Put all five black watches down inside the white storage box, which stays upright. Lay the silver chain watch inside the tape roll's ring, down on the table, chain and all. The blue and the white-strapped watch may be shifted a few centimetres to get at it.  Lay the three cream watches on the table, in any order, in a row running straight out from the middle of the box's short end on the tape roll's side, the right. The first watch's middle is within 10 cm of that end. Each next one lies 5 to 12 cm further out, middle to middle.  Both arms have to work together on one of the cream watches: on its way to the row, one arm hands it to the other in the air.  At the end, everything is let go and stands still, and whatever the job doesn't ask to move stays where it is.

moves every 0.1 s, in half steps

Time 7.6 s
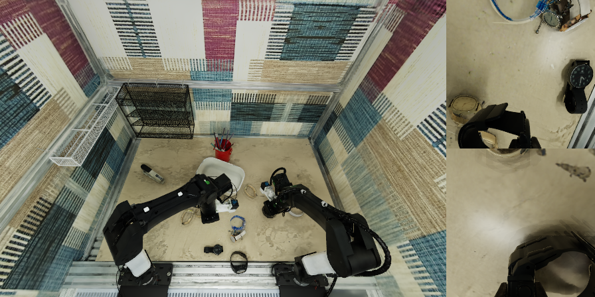C551 R552721325476597506591520537020 L488701313508599490524488404008

L514486648501416493493
L511488647501416493493
L508488646500414496493
L502488643498414497493
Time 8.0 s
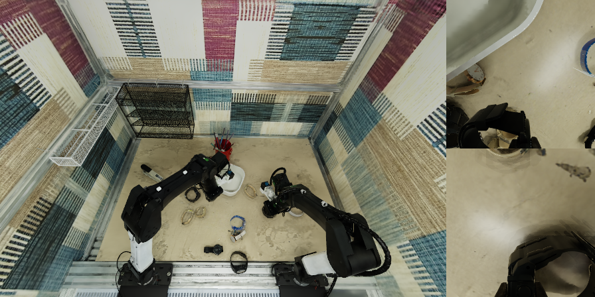C551 R552721325476597506591520537020 L490701338513599496561489422008

L504488642498420497493
L501490641498424497493
L504490622502440495493
L502490602503454494493
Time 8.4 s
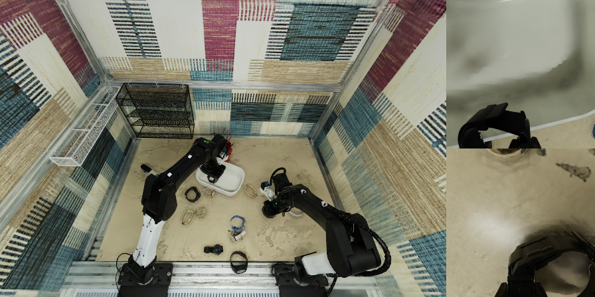C551 R552721325476597506591520537020 L493701361517598503584487447008

L496490555501472497493
L493488524500484500493
L490490503498490501493
L492492502
